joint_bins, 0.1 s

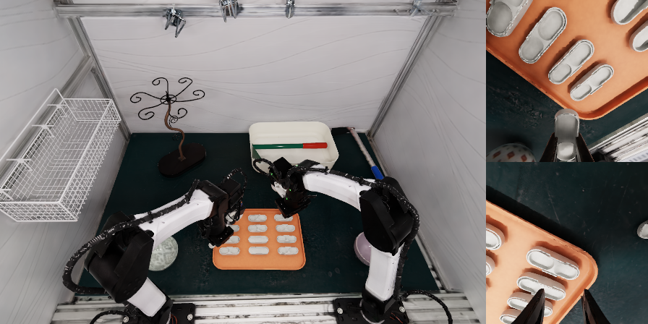R joints 35 110 80 -58 3 7, 304 -107 58, 6 -2 -100, 45 -89 4, 37. L joints -39 90 62 -64 0 9, 199 146 86, -2 2 -100, -74 -67 1, 18. Camera -142 77 865, 65 -3 -76, -3 -100 1

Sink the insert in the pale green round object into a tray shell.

122 131 132 128 129 136 105 122 138 137 127 128 133 33
